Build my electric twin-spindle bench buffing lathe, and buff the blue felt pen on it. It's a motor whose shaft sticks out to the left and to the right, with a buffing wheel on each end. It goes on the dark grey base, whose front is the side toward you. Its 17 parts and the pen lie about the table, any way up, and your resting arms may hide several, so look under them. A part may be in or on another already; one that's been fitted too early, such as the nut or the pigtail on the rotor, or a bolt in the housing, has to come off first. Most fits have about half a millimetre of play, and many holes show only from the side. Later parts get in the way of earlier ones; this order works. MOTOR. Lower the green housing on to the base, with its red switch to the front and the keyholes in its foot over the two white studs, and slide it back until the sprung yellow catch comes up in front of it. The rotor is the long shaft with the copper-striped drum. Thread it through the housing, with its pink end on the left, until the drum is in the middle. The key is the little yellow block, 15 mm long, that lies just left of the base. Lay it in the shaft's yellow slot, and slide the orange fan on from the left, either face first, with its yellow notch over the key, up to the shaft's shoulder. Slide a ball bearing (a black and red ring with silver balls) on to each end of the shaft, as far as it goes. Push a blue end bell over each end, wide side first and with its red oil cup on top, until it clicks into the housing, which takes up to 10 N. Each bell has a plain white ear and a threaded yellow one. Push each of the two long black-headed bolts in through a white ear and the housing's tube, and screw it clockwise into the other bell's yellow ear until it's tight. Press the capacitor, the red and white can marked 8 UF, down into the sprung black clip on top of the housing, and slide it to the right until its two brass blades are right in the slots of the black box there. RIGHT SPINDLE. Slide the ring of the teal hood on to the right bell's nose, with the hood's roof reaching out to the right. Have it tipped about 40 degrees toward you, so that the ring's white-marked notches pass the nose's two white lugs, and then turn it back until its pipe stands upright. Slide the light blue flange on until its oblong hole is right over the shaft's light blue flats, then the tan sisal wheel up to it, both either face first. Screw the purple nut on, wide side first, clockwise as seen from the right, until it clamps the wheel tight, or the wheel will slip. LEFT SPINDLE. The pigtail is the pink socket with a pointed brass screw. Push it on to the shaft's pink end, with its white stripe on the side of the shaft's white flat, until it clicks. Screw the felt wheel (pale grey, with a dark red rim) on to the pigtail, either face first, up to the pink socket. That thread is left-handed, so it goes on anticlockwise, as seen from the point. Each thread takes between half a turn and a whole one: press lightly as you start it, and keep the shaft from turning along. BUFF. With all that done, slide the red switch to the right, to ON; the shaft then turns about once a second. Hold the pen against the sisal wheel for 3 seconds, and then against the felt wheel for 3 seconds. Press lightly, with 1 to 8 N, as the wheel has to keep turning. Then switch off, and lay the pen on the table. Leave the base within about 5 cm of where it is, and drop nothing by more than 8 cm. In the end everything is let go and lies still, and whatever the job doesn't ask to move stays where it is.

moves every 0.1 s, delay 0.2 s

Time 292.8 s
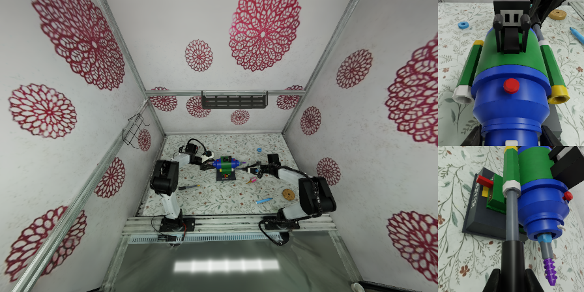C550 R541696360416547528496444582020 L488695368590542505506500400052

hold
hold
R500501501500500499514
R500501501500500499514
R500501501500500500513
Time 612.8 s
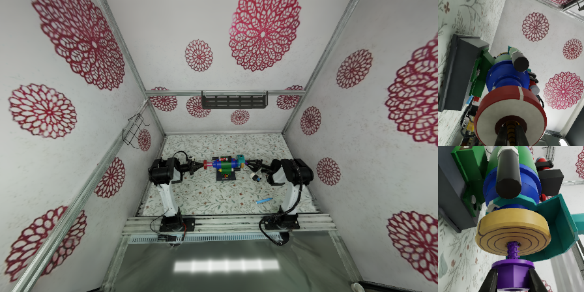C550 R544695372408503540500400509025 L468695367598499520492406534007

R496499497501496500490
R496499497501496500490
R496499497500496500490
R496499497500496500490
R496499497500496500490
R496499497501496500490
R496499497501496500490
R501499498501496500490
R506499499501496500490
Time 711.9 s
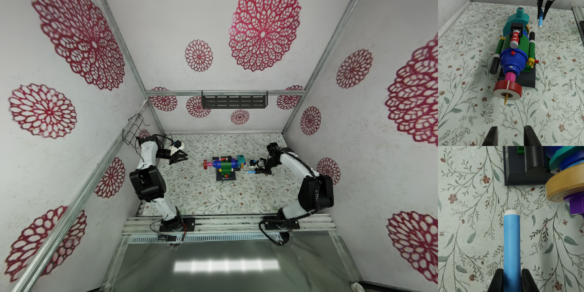C550 R559700353450586503500497600014 L447663361585549517520501402023

R501542499499498508490
R494520499501497508490
R492506500500498508490
R491499498499499507490
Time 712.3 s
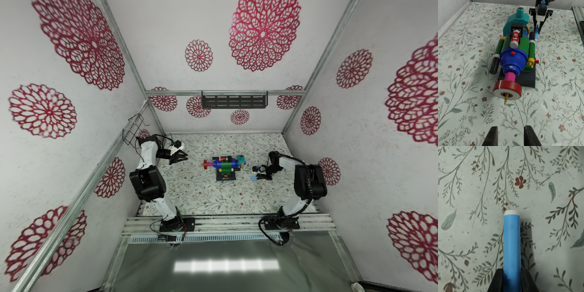C550 R564717353448585500500500600014 L447663361585549517520501402023

R491497495497499507490
R492497493497499506490
R492497492496500506490
R493498492496500506490
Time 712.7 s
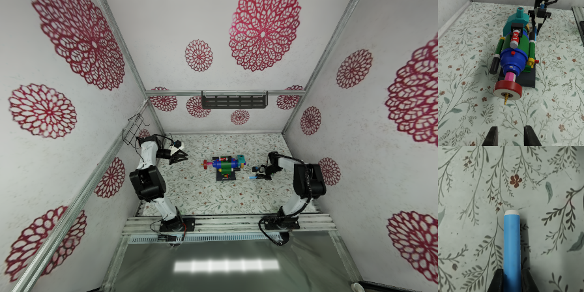C550 R563717354447585502498497600014 L447663361585549517520501402023

R495499493496500504490
R497500494496500503490
R499501495
R500500497
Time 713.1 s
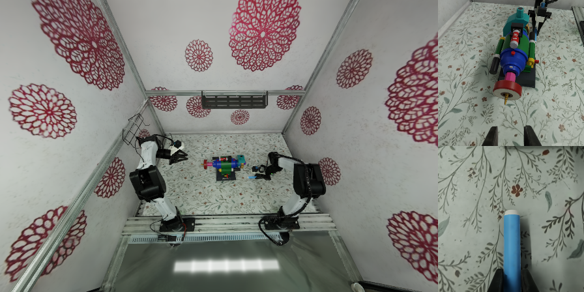C550 R561717354443582500498499600014 L447663361585549517520501402023

hold
hold
hold
hold
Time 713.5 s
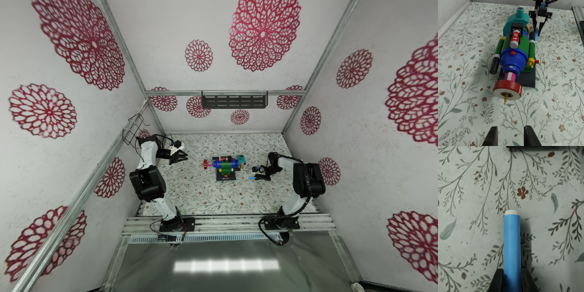C550 R561717353442582498498501600014 L447663361585549517520501402023

hold
hold
hold
hold
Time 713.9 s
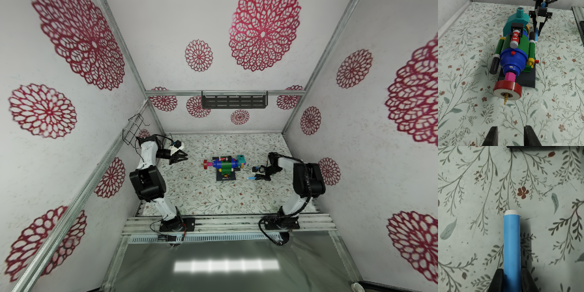C550 R561717353442582498498501600014 L447663361585549517520501402023

hold
hold
hold
hold
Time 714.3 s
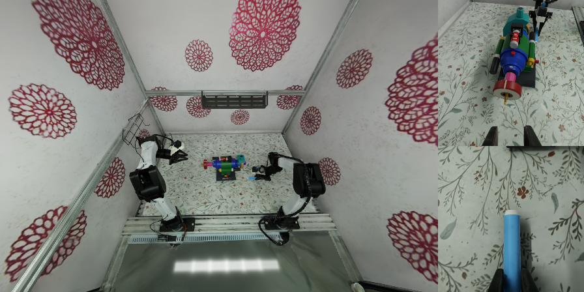C550 R561717353442582498498501600014 L447663361585549517520501402023

hold
hold
hold
hold
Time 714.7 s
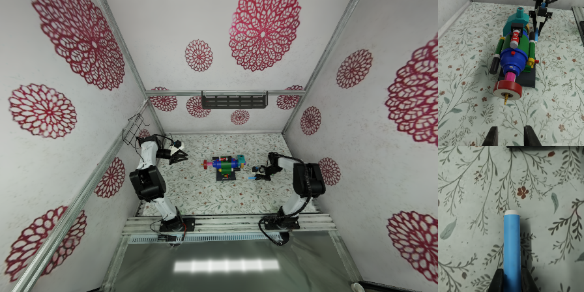C550 R561717353442582498498501600014 L447663361585549517520501402023

hold
hold
hold
hold
